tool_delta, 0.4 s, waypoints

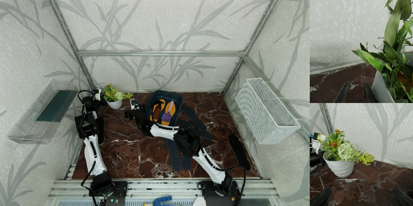R -154 733 582, -41 15 90, 91 2 41, 93. L -390 819 761, 49 10 87, 86 -21 -46, 21. Camera 889, 0 77 64, 100 0 0

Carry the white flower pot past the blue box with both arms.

R464467533502504496501 L470523515479492497499
